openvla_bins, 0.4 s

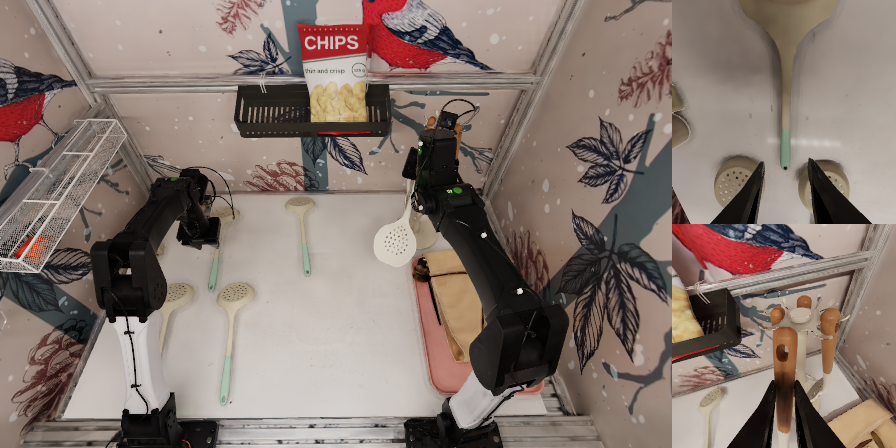R 210 -157 784, 19 -51 84, 96 27 -5, 20. L -356 59 966, -1 56 83, 100 -4 4, 41. Camera 874, 0 -64 -77

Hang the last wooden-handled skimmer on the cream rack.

133 126 137 148 137 121 0 128 128 128 128 128 128 113
